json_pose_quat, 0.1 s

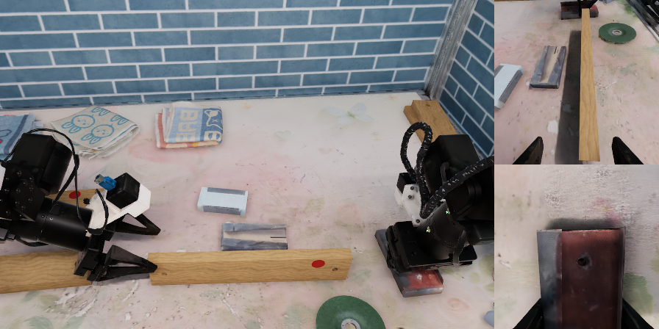R 262 -283 21, 31 2 -95, 10 -100 1, 62. L 250 119 70, 6 -87 -50, -100 -5 -3, 62. Camera -124 1 561, 75 -4 -66, -3 -100 3
{"right": {"position": [0.262, -0.283, 0.021], "rotation": [0.001, -0.986, -0.049, -0.159], "gripper": 0.062}, "left": {"position": [0.250, 0.119, 0.070], "rotation": [0.336, 0.622, -0.602, 0.372], "gripper": 0.062}}

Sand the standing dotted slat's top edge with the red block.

{"right": {"position": [0.265, -0.281, 0.013], "rotation": [0.005, -0.985, -0.053, -0.163], "gripper": 0.022}, "left": {"position": [0.241, 0.132, 0.099], "rotation": [0.335, 0.619, -0.608, 0.367], "gripper": 0.094}}
